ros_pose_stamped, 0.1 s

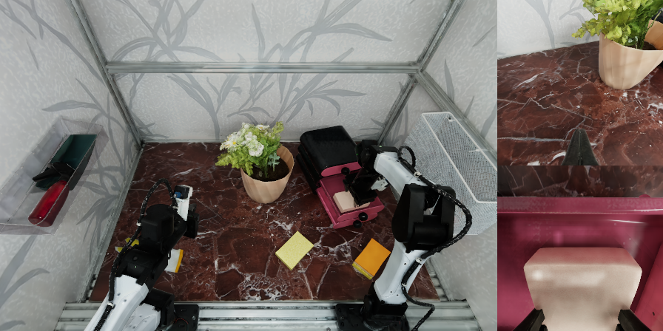R 366 -323 96, 3 2 -100, -97 -25 -3, 57. L 264 224 208, 86 -27 -43, -30 -95 1, 0. Camera -131 57 882, 64 0 -77, 0 -100 0
right_pose: {position: {x: 0.3655, y: -0.3228, z: 0.0959}, orientation: {x: -0.790, y: 0.612, z: -0.005, w: 0.014}}
right_gripper: {position: 0.0569}
left_pose: {position: {x: 0.2636, y: 0.2241, z: 0.2077}, orientation: {x: 0.837, y: -0.127, z: 0.525, w: 0.084}}
left_gripper: {position: 0.0000}

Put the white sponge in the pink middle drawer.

right_gripper: {position: 0.0766}
left_pose: {position: {x: 0.2636, y: 0.2240, z: 0.2077}, orientation: {x: 0.837, y: -0.127, z: 0.525, w: 0.084}}
